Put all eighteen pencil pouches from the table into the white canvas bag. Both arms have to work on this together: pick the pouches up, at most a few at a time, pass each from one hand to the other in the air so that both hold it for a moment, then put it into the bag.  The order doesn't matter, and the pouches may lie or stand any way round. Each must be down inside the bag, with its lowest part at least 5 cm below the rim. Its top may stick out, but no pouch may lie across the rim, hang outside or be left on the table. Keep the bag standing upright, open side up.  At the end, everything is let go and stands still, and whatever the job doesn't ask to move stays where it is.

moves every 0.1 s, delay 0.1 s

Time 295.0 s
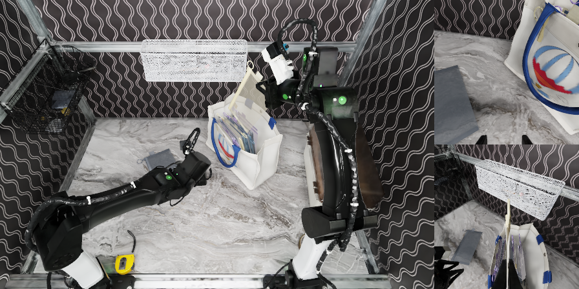C551 R527605389446541574581501559002 L479683371512568572599483500040

R528492538515505496498 L469530506471485505500
R528492538515504496498 L466532509472486505500
R519490527513503496498 L463532512471485505500
R510488517511501497498 L465531510472486505500
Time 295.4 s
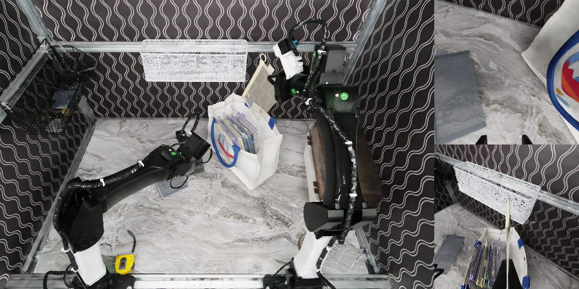C551 R536607399452537580584494553002 L474687378503583556597485518040

R503488509509500498498 L473525501477490505500
R501488505507499498498 L476523496478491505500
R501490504506499498498 L478520494478491505500
R501491503506500498498 L479518498479491504500
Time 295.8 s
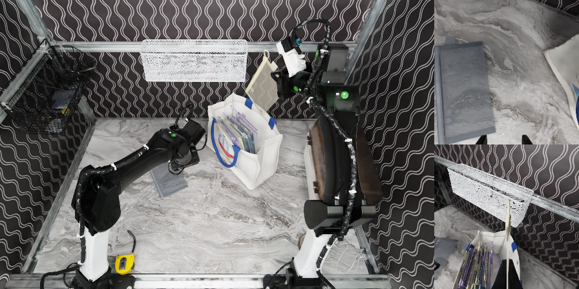C551 R538606402453534582585491552002 L469692385497592540595489531040

R501491503505500499498 L478517494483492505500
R501493502504500499498 L477517489483493505500
R501496500 L481515488484494505500
R500498499 L483513492485494504500
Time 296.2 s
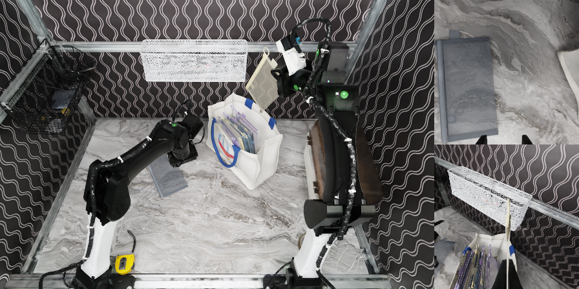C551 R538604403453532583584488552002 L466694388495596529592493538040

R500499499 L481514493486494505500
L480515492485494505500
L481514491485494505500
L483513491486495505500
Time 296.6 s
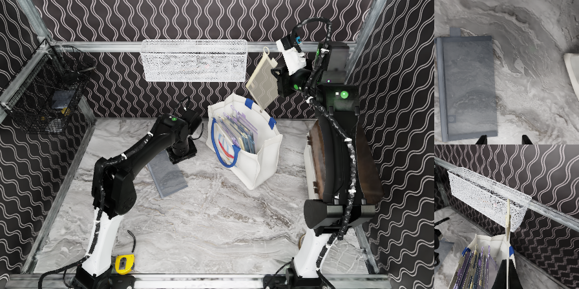C551 R538604403453531583584487552002 L465695390495597523591495542040

L483512487488496506500
L485511485490497506500
L486510485491497505500
L487509487492497505500
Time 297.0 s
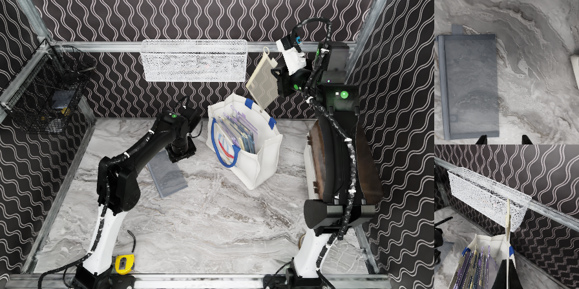C551 R538604403453531583584487552002 L464696391494598519590497544040

L487509488492497505500
L487509488493498505500
L489508490494498504500
L491506493496499503500
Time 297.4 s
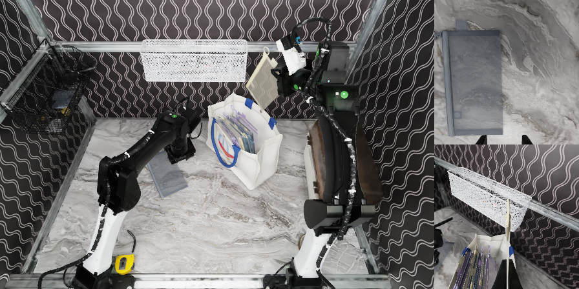C551 R538604403453531583584487552002 L463697389493599515589500545040

L493506495497499503500
L496505496497500502500
L498504498
L499502499
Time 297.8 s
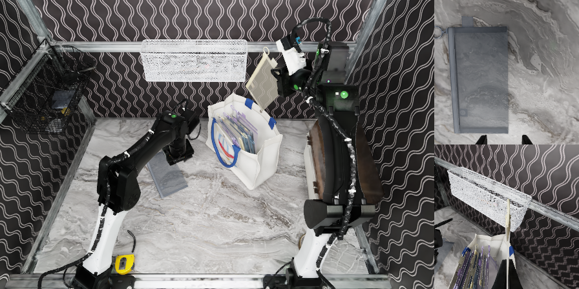C551 R538604403453531583584487552002 L461698388490599512589503546040

hold
hold
hold
hold
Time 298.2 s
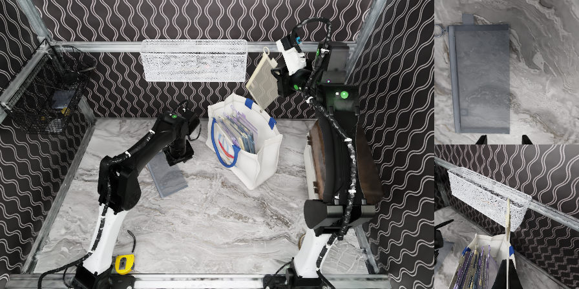C551 R538604403453531583584487552002 L461698388490599511589504546040

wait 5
R497513505497500499498 L499513502502500501500
R494526510494500497499 L498527503502500502500
R491537514492500496499 L498538504503500503500
R488540516491499495499 L501534509506500501500
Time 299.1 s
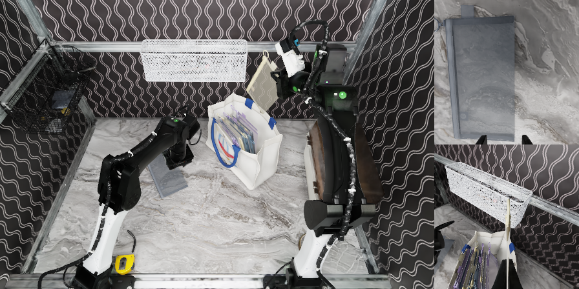C551 R538608404454535582585488552002 L459706386487599508589508546040

R487544518491498494499 L504529513508500499500
R488545520491499494499 L505527514508500498500
R489552521489499493499 L505520513507500498500
R488556522489499493498 L505517511506500498500
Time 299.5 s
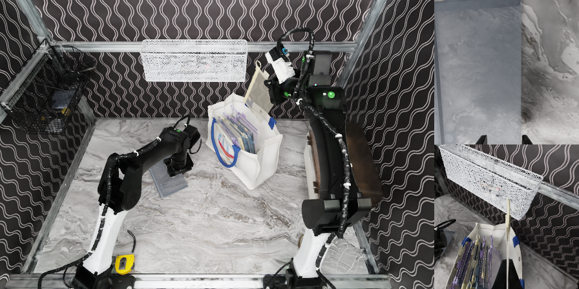C551 R535618406456543578584488554002 L458717386485598510588509546040

R489556521489499493499 L505515509505500499500
R489555519489499493498 L503517506503500499500
R489552518491499494499 L503519505
R489553517491499494499 L502521504
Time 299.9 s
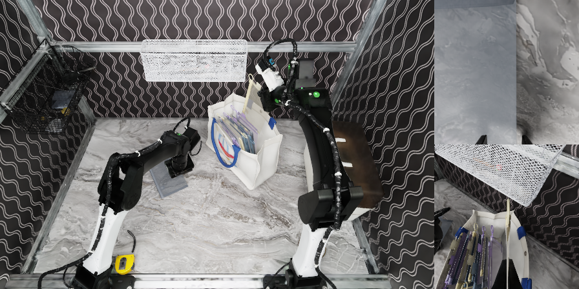C551 R532632410458554573583489555002 L458720388486598513589507546040

R489554516491499494499 L502520502
R489552517493499494499 L501520502
R489551516493499494498 L501520502500500500461
R490549515493499494499 L502520502500500500461
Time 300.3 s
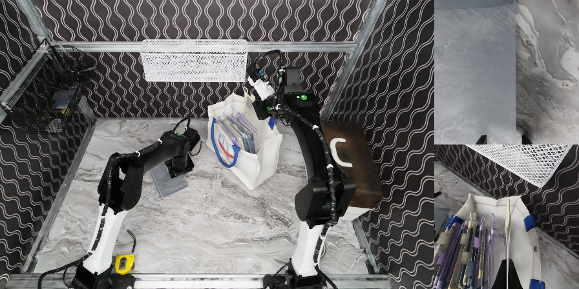C551 R530646412461563567582491556002 L458720388486598514589506546029

R490544515495499495499 L503521500499500499483
R491542513495499495498 L501521496497500500490
R492532510496498497524 L501507496497500500490
R492522509498498498524 L501493496497501500490
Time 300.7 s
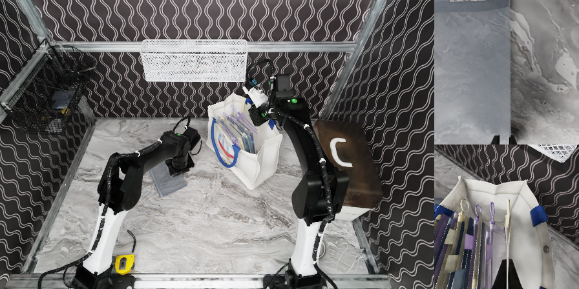C551 R529656414465569564582490556005 L459720390486598516589505546012

R493516507499498499516 L501479496
R494513507 L502466496
R497503496501497501500 L505455494
R501491487504497504500 L507449491
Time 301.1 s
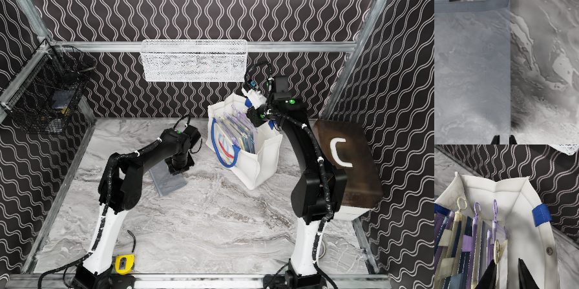C551 R528658415466569563582489556025 L459716390485598515589506546012

R504481475507496506500 L511454485503504499490
R505461469512495509500 L514458480507508500490
R502453466510494511540 L519461476513513499490
R497454466505491513540 L524457480520516498490
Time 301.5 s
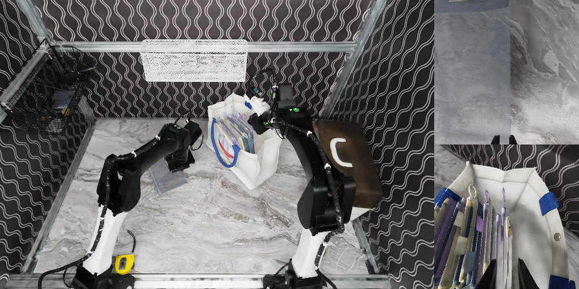C551 R530657407462567564581491558034 L460709386484598514590508543012

R490467463498489513526 L527455487525518497490
R487482457491488513507 L529454493528519496490
R485486452488488513500 L530457495528519496490
R485484449487488514500 L530459495528519496490
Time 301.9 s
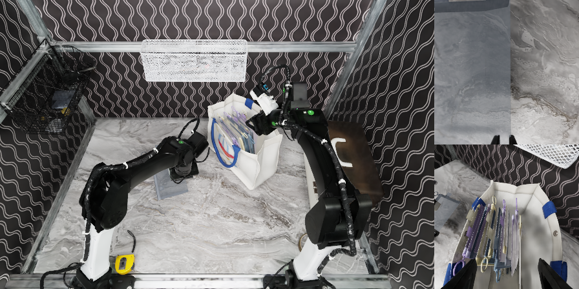C551 R529647397451562561577499563070 L466703376488594531596504527012

R485482447487488515500 L531458495528519495490
R486481446487489515500 L531457494528519495490
R485481446487489515500 L531455494529519494490
R485482446486489515500 L532454493529519494490
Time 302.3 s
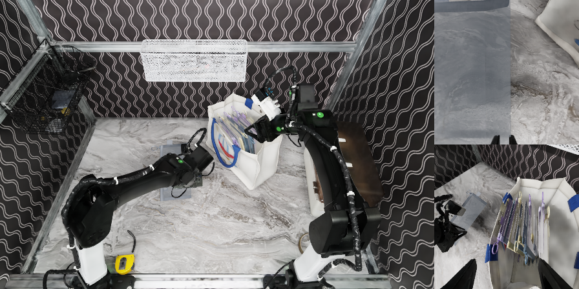C551 R526643384439562550570514570070 L472700369496587549600501507012

R485483446485489515500 L532453492529519494490
R486483446485489515500 L534452492529519493490
R486482446485488515500 L534451492528519493490
R486479445486488516500 L533451491528519492490
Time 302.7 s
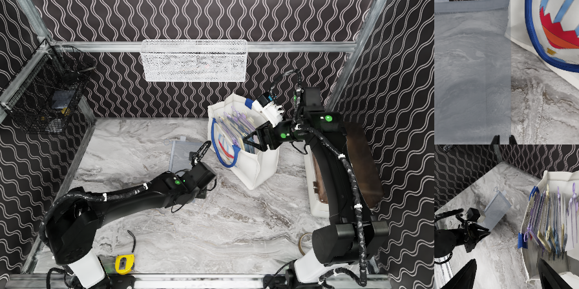C551 R523639371428559537562530573070 L479696362508576565599501486012

R489482458490491512500 L533450490528519492490
R492485472494494509500 L533449488528518492490
R495488484497496506500 L534447487528519491490
R496491490498497505500 L534446486528519491490
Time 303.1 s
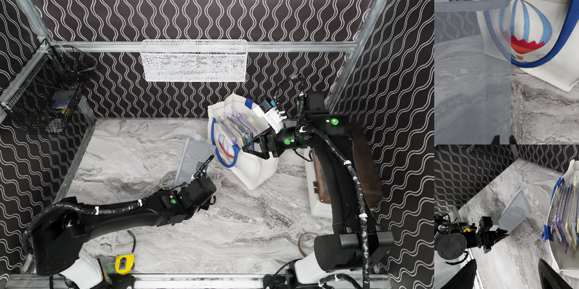C551 R521636361422556527555541573070 L486692357523563574594506466012

R497492492499497505500 L532447486527518490490
R497491493499497505500 L530447488525516490490
R498492494500498504500 L526449490522513489490
R498494496 L520452494517509489490
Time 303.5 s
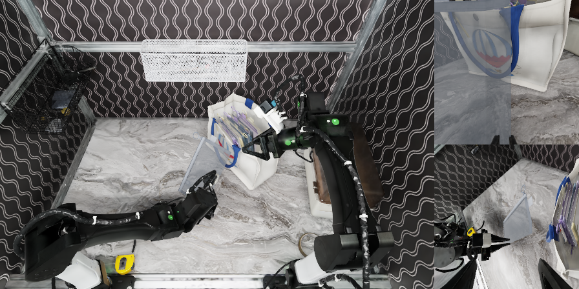C551 R520635359420554525552544573070 L493688351537549579586514451011

R499497498 L517454495515508489490
L515456494513507489490
L514459492512507490490
L514460491512507490490
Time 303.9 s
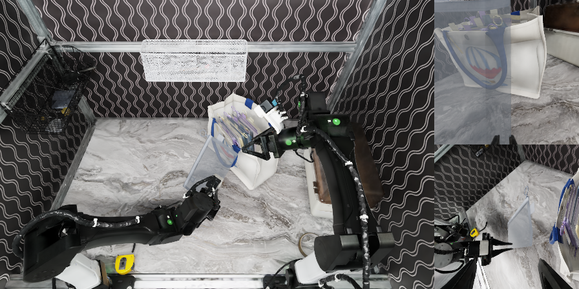C551 R520634359418553524550545574070 L496685350544542580582518446011

L514460491511507490490
L514460491511507489490
L513460491511507489490
L511462493509506489490
